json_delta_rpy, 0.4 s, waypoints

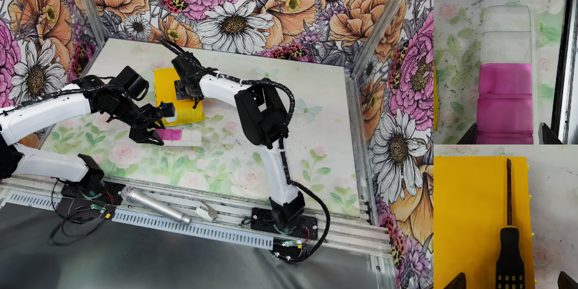R 405 67 102, 63 24 -74, 37 -93 2, 80. L 156 108 145, 9 -56 -82, -98 -18 1, 55. Camera -314 -138 852, 55 8 -83, 18 -98 2

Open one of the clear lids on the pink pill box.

{"right": {"position": {"x": -27.4, "y": -28.6, "z": 101.5}, "rotation": {"roll": 5.4, "pitch": -4.1, "yaw": 9.6}, "grip": 1.00}, "left": {"position": {"x": -0.1, "y": 0.1, "z": -0.1}, "grip": 0.14}}
